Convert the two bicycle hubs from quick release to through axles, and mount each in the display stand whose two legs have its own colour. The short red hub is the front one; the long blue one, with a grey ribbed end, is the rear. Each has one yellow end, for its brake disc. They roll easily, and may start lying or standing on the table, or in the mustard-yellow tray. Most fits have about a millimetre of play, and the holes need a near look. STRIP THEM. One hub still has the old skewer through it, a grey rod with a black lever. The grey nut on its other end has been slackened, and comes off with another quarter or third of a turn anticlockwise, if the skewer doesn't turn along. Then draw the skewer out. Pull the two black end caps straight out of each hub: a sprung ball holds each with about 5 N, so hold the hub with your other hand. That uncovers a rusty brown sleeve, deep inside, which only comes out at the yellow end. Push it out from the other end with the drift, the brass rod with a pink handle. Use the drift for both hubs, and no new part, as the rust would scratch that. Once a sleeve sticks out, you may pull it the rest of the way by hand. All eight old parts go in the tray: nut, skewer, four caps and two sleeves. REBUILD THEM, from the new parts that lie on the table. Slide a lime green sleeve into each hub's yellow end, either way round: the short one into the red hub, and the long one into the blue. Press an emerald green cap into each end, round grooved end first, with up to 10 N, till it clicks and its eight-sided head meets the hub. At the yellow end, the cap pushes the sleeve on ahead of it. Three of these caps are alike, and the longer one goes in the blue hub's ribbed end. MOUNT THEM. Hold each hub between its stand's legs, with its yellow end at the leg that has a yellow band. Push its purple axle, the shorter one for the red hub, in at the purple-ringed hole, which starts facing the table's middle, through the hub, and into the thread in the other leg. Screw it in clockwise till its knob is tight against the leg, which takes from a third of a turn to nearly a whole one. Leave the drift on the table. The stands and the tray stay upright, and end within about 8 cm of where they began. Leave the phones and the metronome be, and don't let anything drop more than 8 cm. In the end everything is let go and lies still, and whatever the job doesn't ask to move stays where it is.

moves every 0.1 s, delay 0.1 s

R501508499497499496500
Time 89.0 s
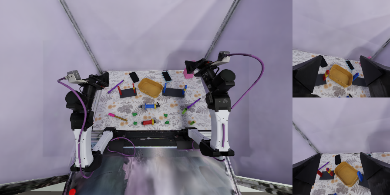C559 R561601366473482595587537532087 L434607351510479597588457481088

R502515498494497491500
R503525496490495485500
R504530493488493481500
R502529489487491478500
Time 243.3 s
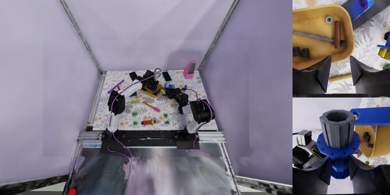C559 R539698387452502588501600498034 L511704393551576540573486433043

L461507487506513496500
L464513486506515495500
L465514488508516494500
L467513489509516493500
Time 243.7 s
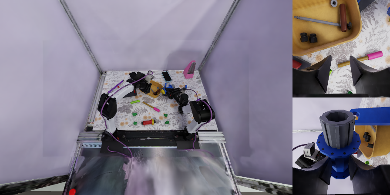C559 R539698387452502588501600498034 L496704387556574538567487427043

L468515489510516493500
L469518488509516493500
L470521488509517492500
L471524488509517493500
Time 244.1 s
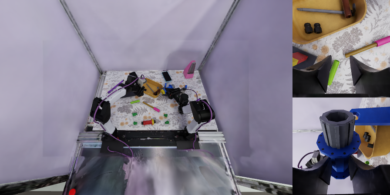C559 R539698387452502588501600498034 L484707382563568537559490420043

L471526487509517493500
L472526486509517493500
L473526485508517492500
L473526484508516492500
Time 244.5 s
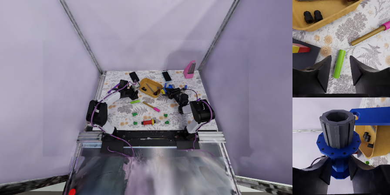C559 R539698387452502588501600498034 L472713379569563535550493414043

L476524484508516493500
L480521484507515493500
L485517485506514493500
L491515486504512494500
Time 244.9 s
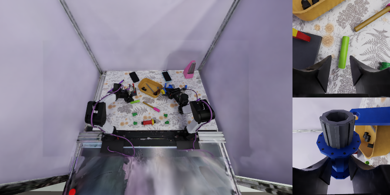C559 R539698387452502588501600498034 L462719376574559532541498409043

L493515485502510494500
L495515484500509495500
L494516483498508495500
L494517482496507495500
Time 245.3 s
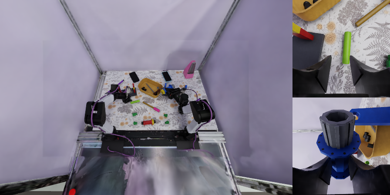C559 R539698387452502588501600498034 L459719376577555532535505407043

L495518481495506494500
L496519480494506494500
L496520479493506494500
L499519480492506495500
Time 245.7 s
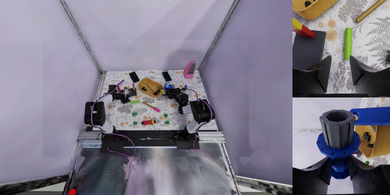C559 R539698387452502588501600498034 L456719375578553531532508406043

L501519481492505495500
L504518483491504495500
L504517485491503494500
L504517485491502494500
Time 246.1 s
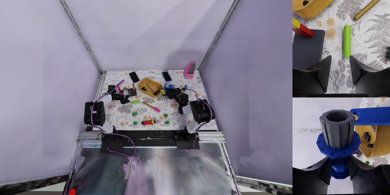C559 R539698387452502588501600498034 L455720374579553530530509405043

L504517485491502494500
L503516486492502495500
L503510490494501497500
L502503495497501498500
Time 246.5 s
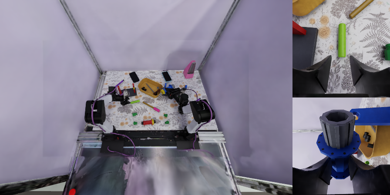C559 R539698387452502588501600498034 L455724371581552525529502404043

hold
hold
hold
hold
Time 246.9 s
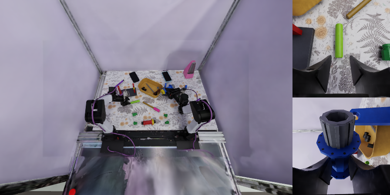C559 R539698387452502588501600498034 L456724370583551524528499404043

hold
L502508503
L504514504
L504515505
L505515505
L505511507
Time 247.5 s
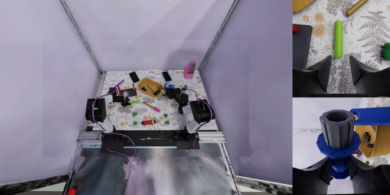C559 R539698387452502588501600498034 L456728370583551523528498404043

L506510506503500501500
L507511505
L505508505
L505508505
